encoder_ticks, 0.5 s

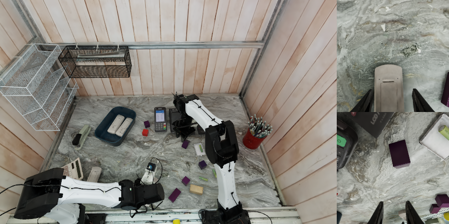R joints 21 122 105 -77 -11 70, 357 -134 87, -14 15 -98, -75 -66 0, 32. L joints -80 89 45 -24 -31 -55, 141 12 46, 56 -22 -80, -35 -94 2, 56. Camera -138 -68 891, 64 -1 -77, -2 -100 -1
2288,3434,3246,1169,1927,2842,32,1138,3064,2555,1775,1691,1423,56

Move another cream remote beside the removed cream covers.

2288,3434,3246,1169,1927,2842,32,1130,3065,2546,1780,1654,1413,55
